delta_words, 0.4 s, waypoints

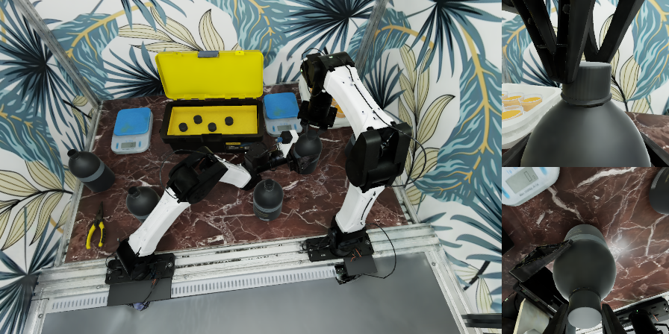R 179 653 517, 1 100 1, 94 -1 -35, 29. L 180 730 515, 94 -16 29, 29 -2 -96, 86. Camera 852, -2 86 51, 100 2 0

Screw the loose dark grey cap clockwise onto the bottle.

R left 3 down 9 tipnear 1 cw 1 tipleft 1 open 15 L up 6 away 1 tipaway 1 tipright 1 close 4
